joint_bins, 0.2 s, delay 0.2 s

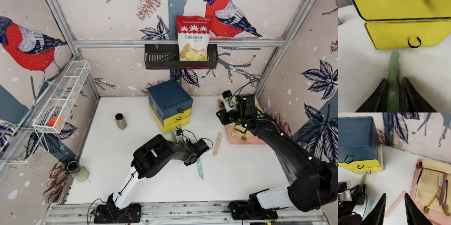R joints 15 80 68 -29 -3 -4, 394 -192 234, 71 26 -66, 34 -94 0, 39. L joints -56 128 76 -17 -54 -67, 358 19 13, 78 30 -55, 36 -93 0, 36. Camera -133 85 883, 64 -2 -77, -2 -100 1

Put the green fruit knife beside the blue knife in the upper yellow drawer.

128 128 128 128 128 128 103 127 127 130 124 127 126 0
